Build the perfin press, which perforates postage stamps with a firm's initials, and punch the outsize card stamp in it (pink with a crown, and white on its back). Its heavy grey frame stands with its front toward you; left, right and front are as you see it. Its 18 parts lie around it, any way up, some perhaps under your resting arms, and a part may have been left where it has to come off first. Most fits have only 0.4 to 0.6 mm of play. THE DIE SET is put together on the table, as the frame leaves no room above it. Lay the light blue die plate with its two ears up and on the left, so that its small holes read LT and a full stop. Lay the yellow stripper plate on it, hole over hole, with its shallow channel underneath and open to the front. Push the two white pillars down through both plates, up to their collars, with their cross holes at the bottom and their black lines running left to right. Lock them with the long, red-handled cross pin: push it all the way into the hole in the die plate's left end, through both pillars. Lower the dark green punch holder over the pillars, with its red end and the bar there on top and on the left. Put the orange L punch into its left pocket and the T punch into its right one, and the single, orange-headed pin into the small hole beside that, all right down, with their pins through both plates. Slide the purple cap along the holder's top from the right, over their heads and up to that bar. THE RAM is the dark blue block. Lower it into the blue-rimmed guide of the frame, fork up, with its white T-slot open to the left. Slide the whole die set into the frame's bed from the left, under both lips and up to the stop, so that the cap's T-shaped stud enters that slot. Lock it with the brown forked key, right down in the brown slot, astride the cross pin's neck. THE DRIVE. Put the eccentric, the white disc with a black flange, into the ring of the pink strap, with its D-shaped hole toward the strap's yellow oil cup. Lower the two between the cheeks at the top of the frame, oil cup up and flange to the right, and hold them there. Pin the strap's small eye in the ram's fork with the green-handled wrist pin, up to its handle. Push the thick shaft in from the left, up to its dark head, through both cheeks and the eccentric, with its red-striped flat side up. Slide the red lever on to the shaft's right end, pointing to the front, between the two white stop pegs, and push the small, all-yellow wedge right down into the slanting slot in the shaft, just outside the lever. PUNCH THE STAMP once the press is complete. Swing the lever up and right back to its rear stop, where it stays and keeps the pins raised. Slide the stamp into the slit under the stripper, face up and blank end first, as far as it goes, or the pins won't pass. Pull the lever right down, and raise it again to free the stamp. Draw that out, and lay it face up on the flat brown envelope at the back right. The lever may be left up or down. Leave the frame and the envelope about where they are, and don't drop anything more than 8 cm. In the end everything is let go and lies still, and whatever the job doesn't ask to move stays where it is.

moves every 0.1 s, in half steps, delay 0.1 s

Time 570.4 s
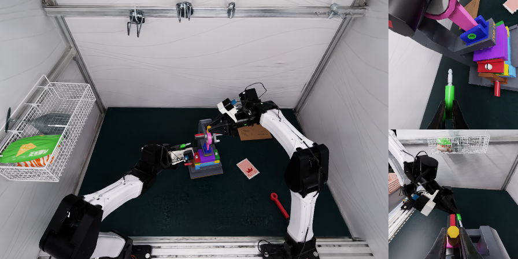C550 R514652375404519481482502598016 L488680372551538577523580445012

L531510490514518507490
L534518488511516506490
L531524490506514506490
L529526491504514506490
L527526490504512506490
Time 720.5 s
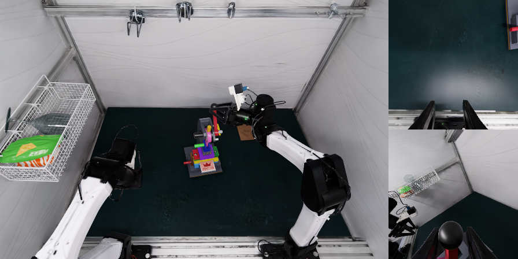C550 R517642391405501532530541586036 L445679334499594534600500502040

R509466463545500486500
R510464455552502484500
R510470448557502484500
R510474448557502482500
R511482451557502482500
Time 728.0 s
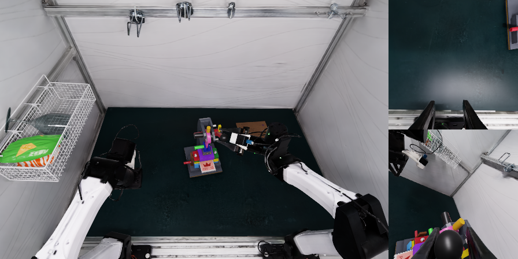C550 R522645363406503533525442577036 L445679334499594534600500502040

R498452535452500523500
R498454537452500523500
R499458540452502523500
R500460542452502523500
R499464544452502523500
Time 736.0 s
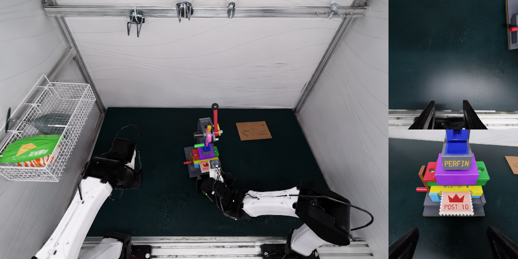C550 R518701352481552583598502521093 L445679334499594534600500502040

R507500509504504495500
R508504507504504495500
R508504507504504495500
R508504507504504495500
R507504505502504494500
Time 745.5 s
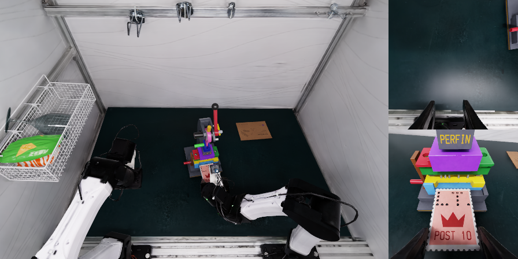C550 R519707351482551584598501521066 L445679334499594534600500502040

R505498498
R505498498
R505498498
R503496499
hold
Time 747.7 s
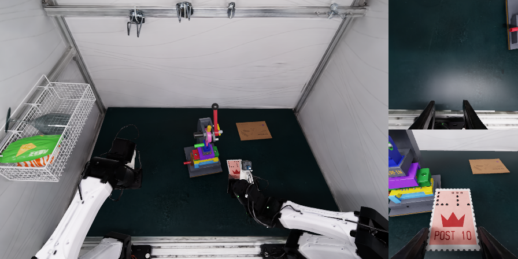C550 R549694350496549587600502504066 L445679334499594534600500502040

R520496547495510496500
R512490555498510499500
R516492565498512499500
R524490583498516499500
R513486566501510503500
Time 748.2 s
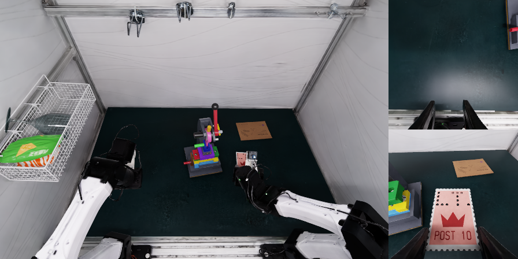C550 R557694361510551585599499488066 L445679334499594534600500502040

R510486567503508503500
R513490572503508503500
R520492589501512503500
R512492570503508503500
R510494569503506503500
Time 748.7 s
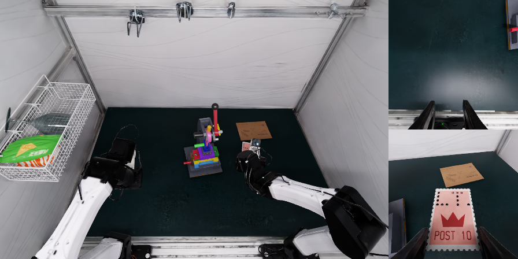C550 R563693374520551584597499477066 L445679334499594534600500502040

R514500575503506503500
R523504591501510503500
R530508597503510503500
R526510596503508503500
R526514594503506503500
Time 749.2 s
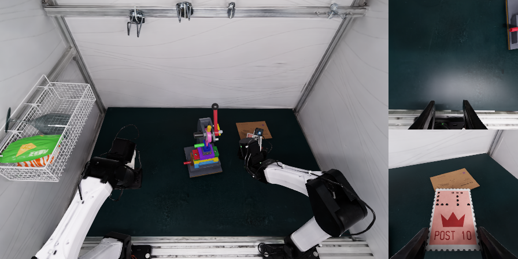C550 R569694386528551581595499468066 L445679334499594534600500502040

R526518594504504501500
R526524594504504501500
R527526592502504501500
R525532593502502501500
R523534591502502501500
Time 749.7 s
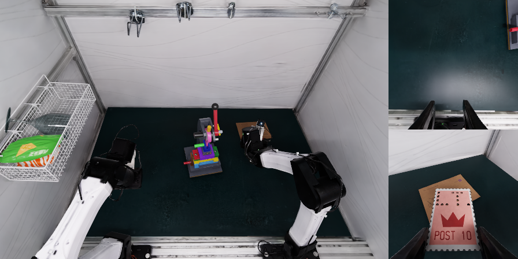C550 R576699404535551579592499460066 L445679334499594534600500502040

R521538586
R514530564
R508528556501496503500
R504524550
R503526552504496501500
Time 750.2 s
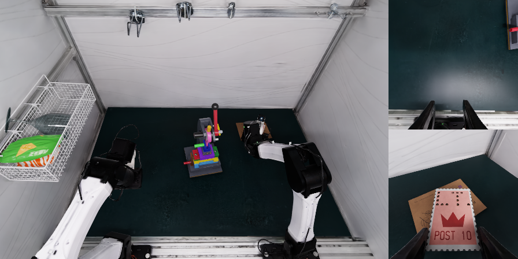C550 R580704413537551577590499457066 L445679334499594534600500502040

R506530544
R506530538
R505524535
R503518535504494501500
R503518535504494501500
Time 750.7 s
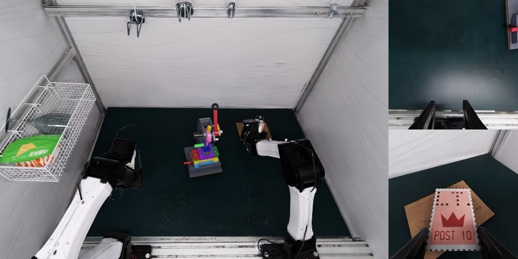C550 R581708418538551577590499457066 L445679334499594534600500502040

R503520535
R503520533
R502518526
R501514522
R500512519
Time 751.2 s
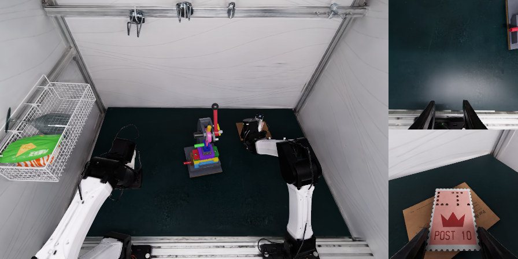C550 R581709421537551578590499457066 L445679334499594534600500502040

R500512519
R500512519
R500514517
R502512513
R501508509
R498500506
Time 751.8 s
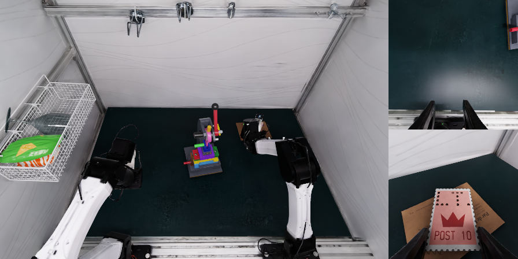C550 R582711423536551578591499459066 L445679334499594534600500502040

R497496503
hold
hold
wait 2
R503512499498490499500
R505522498498478499500
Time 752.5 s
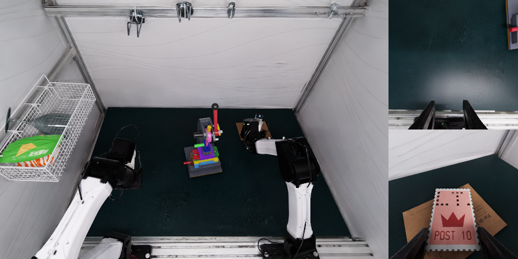C550 R581710424534550580592500460066 L445679334499594534600500502040

R505532498498464499500
R505540493498458499500
R497528497500464500500
R490518499502470501500
R489518496500476500500
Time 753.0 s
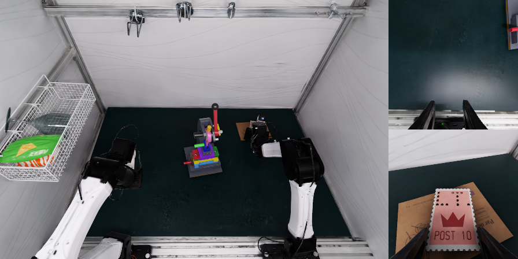C550 R584714424520550584597501477066 L445679334499594534600500502040

R493526491498480499500
R498532489496482499500
R507534487494484498500
R505530487496488501500
R500522487496492501500
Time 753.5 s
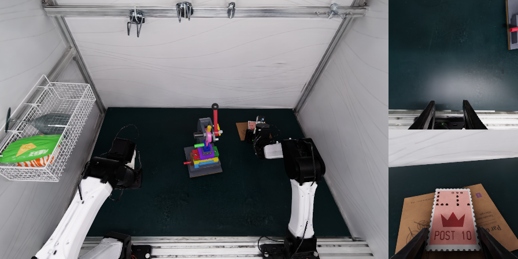C550 R584716424512550586599500487066 L445679334499594534600500502040

R496518488496494501500
R496518488
R498518489
R498518489
R500516489
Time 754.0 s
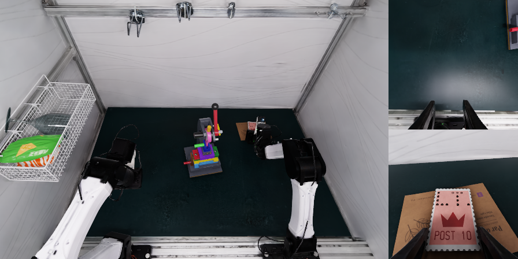C550 R584717424509550586599500489066 L445679334499594534600500502040

R501512492
R501506496
hold
hold
hold
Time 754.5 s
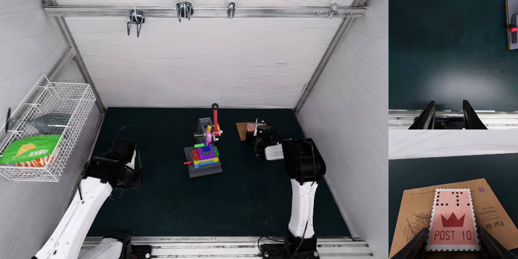C550 R583719423509551585599500490066 L445679334499594534600500502040

R502500501502500501518
R502500501502500501518
R500500500500500500511
R499504497
R499504497
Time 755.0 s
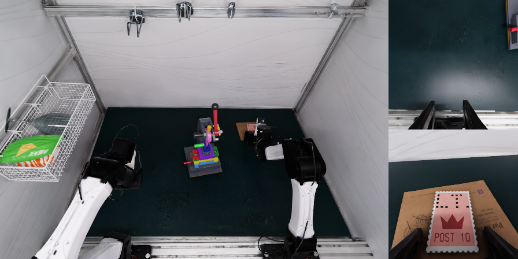C550 R584718423509550586599501489083 L445679334499594534600500502040

R499504497
R496486482
R492468468494500498500
R492440461498500499500
R492414461
R490418480
R490438492506500500500
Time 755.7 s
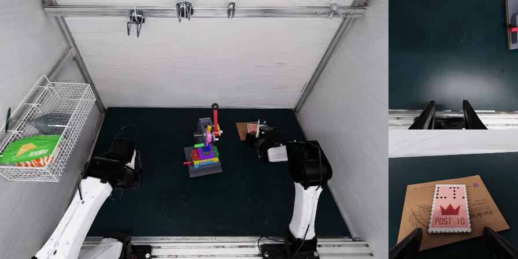C550 R584714418509553585599500490083 L445679334499594534600500502040

R493468495
R496484494
R496482494
R495480496
R496478499
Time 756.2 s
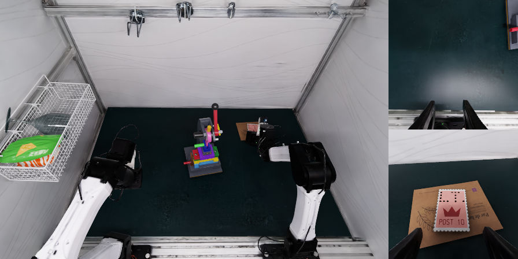C550 R583711417508552585600500490083 L445679334499594534600500502040

R497476501
R499482502
R501490503
hold
hold
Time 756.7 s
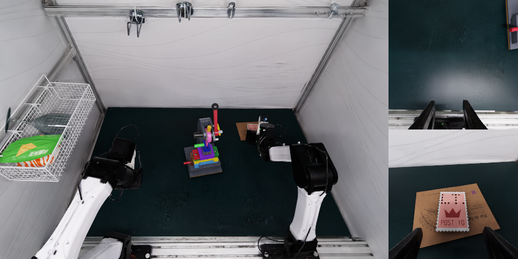C550 R583708417509551586599499490083 L445679334499594534600500502040

hold
hold
hold
hold
hold
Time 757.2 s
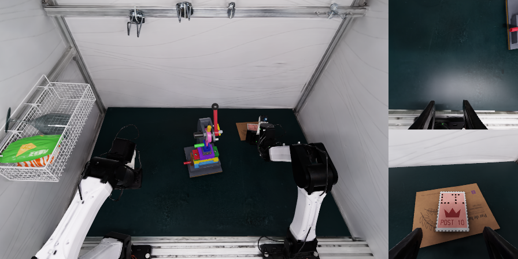C550 R583708417509551586599499490083 L445679334499594534600500502040

hold
hold
hold
hold
hold
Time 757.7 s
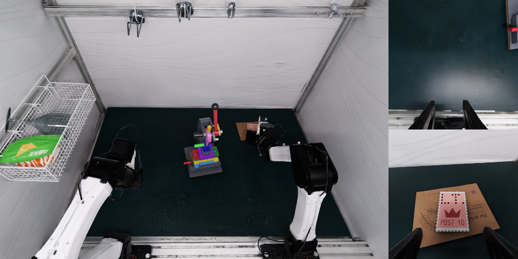C550 R583708417509551586599500490083 L445679334499594534600500502040

hold
hold
hold
hold
hold
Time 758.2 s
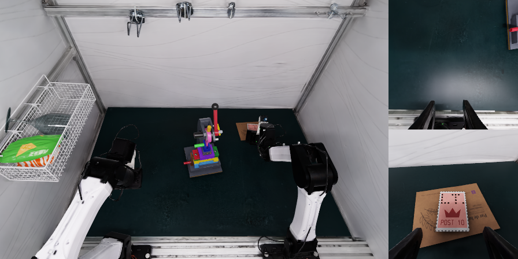C550 R583708417509551586599500490083 L445679334499594534600500502040

done
